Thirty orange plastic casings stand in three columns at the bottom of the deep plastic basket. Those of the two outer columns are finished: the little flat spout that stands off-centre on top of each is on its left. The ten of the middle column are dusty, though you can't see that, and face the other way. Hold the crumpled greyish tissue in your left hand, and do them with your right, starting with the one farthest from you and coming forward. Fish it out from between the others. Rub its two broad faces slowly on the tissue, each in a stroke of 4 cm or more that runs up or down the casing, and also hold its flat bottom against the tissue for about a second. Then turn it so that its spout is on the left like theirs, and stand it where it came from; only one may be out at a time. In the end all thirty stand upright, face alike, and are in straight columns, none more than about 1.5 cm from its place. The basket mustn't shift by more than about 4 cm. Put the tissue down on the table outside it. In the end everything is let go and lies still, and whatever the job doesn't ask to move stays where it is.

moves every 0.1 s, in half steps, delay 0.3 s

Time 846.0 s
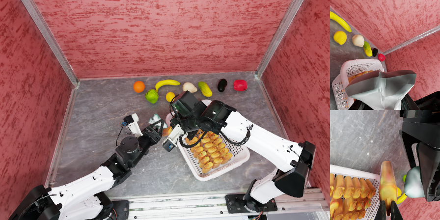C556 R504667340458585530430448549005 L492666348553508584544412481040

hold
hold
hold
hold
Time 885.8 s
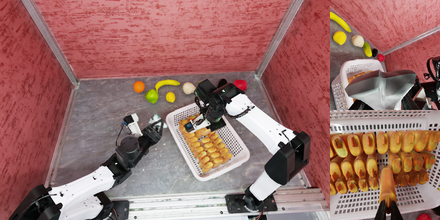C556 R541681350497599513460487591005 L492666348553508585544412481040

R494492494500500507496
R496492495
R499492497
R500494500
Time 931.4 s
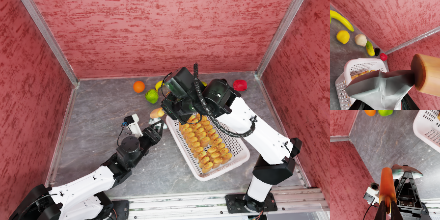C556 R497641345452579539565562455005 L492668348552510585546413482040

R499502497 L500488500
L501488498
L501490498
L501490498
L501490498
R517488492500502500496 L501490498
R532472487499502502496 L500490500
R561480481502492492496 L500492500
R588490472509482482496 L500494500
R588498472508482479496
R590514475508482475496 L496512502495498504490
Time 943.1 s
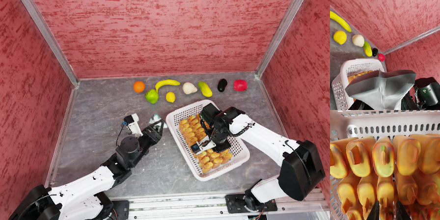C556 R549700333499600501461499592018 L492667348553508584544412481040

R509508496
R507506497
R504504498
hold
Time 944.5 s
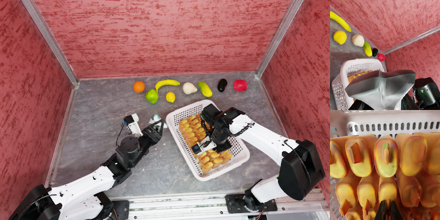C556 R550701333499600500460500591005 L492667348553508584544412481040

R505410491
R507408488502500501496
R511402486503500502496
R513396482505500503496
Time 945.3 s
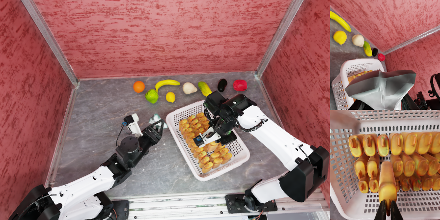C556 R549679334497600504460495591005 L492667348553508584544412481040

R443462524527480517496
R428476538527480517496
R419476549532478520496
R414474553534478521496
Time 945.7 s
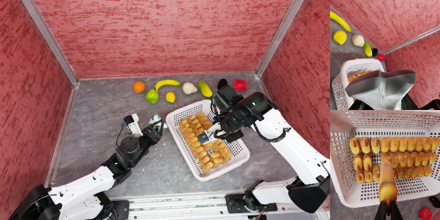C556 R546667333487598517455479587005 L492667348553508584544412481040

R407472556538476523496
R403472558538474523496
R411472553534478521496
R409476550534476521496
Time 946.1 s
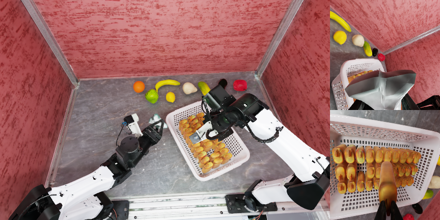C556 R535667338478594524448468579005 L492667348553508584544412481040

R401478543534472521496
R413478536530474521496
R420488512521474515496
R433496494514476511496
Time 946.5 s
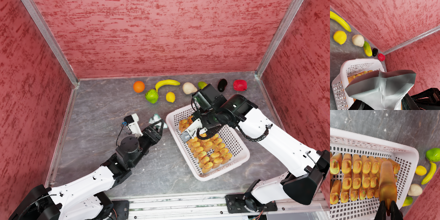C556 R523667344468589532441455567005 L492667348553508584544412481040

R437500480512476507496
R447502479509478505496
R457498486507484507496
R463490491507490507496
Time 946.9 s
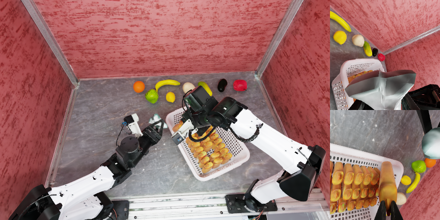C556 R514668343462587532434450556005 L492667348553508584544412481040

R466484494506492509496
R466478494506494509496
R467472496506496509496
R464466497508496510496
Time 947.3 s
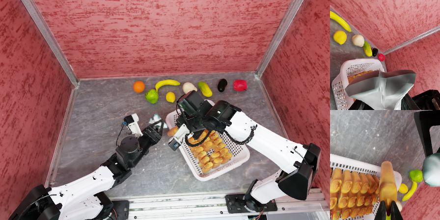C556 R510670341461587529430451552005 L492667348553508584544412481040

R467464496508496510496
R473466498506498509496
R479472499507500507496
R483474501507502507496
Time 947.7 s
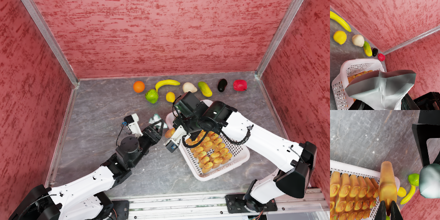C556 R507670340459587528429451550005 L492667348553508584544412481040

R487476502506502506496
R488476504506502509496
R490476505506502509496
R490476505506502509496
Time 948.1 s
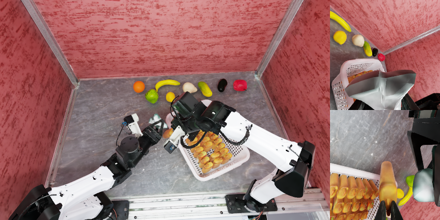C556 R506669339459587528428451549005 L492667348553508584544412481040

R490476505506502509496
R490476505506502509496
R492480505506502506496
R496486502504502505496
R499490502
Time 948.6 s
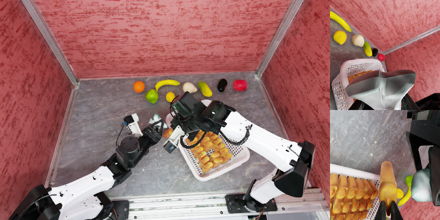C556 R505668339458586529429449548005 L492667348553508584544412481040

R501494498
R503496499
hold
hold
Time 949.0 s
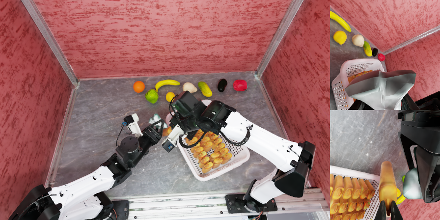C556 R504666340457585530430447548005 L492667348553508584544412481040

hold
R501504498
R501504498
R501504498
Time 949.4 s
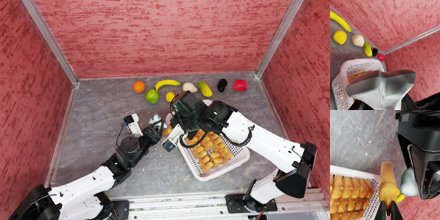C556 R504666340456584531431446548005 L492667348553508584544412481040

R501504498
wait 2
R491496506
R480486514
R471478520501498498496
R468480522501498498496
R477480514 L502504497
R484476507 L505504496
R492470502504496505496 L506506494
R493466500504496505496 L506508494
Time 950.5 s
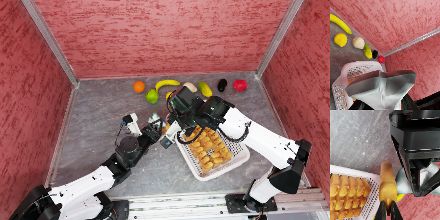C556 R502663341458586530430448549005 L491666349551507586544412481040

R497464498504496505496 L506512494
R497458498504496505496 L503512495
R498458496506496506496 L503510495
R499456497506496506496 L502512497
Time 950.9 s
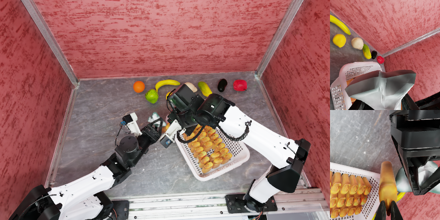C556 R503661341459586530429449549005 L491665349552506585543412480040

R498456499507496507496 L501512498
R499452497506496509496 L501510498
R501450498508496510496 L500510500
R501448498508496510496 L498508499
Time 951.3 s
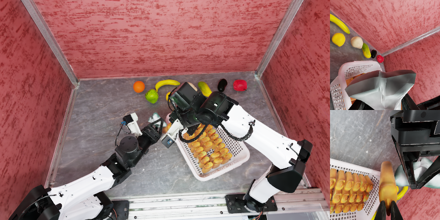C556 R505658339460587529428451550005 L492665348552506585543412480040

R502444497508496510496 L498506499
R505442496510496511496 L498504499
R512448491510496511496
R518452485510496511496
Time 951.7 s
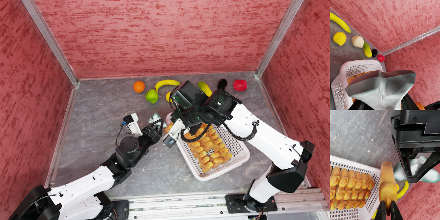C556 R506655338461587528428452550005 L492666348553508585544412481040

R513430489513496517496
R505412496517496522496
R462402524519496526496 L499496502
R427404547519498526496 L497482505505498496490
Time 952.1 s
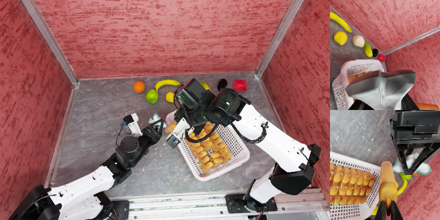C556 R509649336458585530430448549005 L492667348553509584545412482040

R410450560515498518496 L497478505508498495490
R407508560508498510496 L497480505508498495490
R414540555506498506496 L497480505506498494490
R425550550506498509496 L497482505505498496490
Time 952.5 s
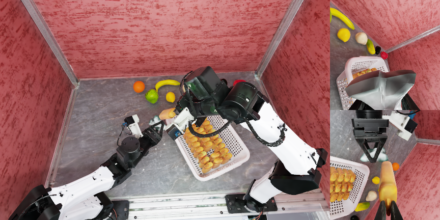C556 R502631341444572541440431540005 L492669347553512584546413483040

R430560549506498509496 L498488503
R435570545505500508496 L499490502
R460566527504500505496 L499490502
R484566511 L499492502
